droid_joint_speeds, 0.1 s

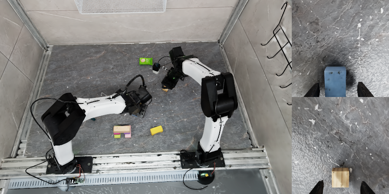R joints 14 112 80 -45 -14 -45, 399 -170 52, 16 28 -95, 86 -51 -1, 50. L joints -55 109 69 -32 -11 -29, 261 -10 24, 31 -13 -94, -40 -91 -1, 51. Camera -108 -29 862, 47 -3 -88, -4 -100 1

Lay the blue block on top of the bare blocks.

[0.00, 0.00, 0.00, 0.00, 0.00, 0.00, 0.45, 0.01, 0.00, -0.02, 0.03, 0.00, 0.01, 0.45]
